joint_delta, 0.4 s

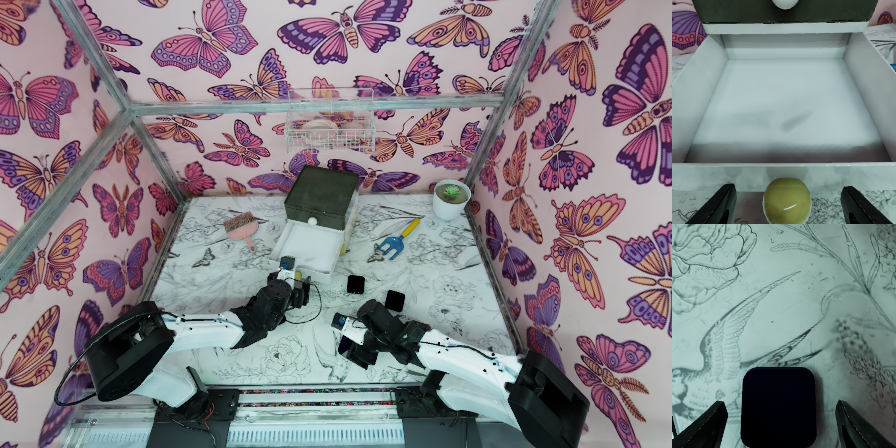R joints 49 59 21 -18 -11 -16, 138 -95 45, 21 54 -81, 93 -37 0, 75. L joints -49 88 30 29 -29 -13, 312 62 107, 87 -28 -41, -31 -95 -1, 68. Camera -126 -66 895, 63 1 -78, -1 -100 -2

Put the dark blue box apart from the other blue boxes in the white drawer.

R500540449580501499491 L503448496416537505510
